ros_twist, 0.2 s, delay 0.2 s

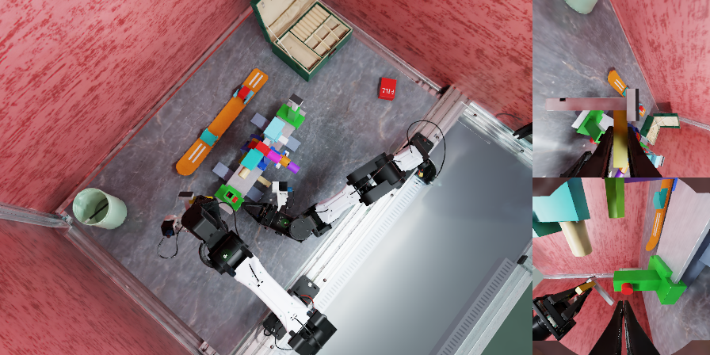R 296 165 125, 97 25 1, 0 1 -100, 0. L 384 244 232, 68 -24 -70, 53 -50 69, 15. Camera 149 255 1323, 13 -16 -98, -77 -64 0

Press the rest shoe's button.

right_twist: {linear: {x: -0.001, y: 0.001, z: 0.004}, angular: {x: 0.01, y: -0.03, z: -0.02}}
right_gripper: {position: 0.000}
left_twist: {linear: {x: -0.029, y: -0.049, z: 0.053}, angular: {x: -0.52, y: -0.31, z: -0.29}}
left_gripper: {position: 0.000}
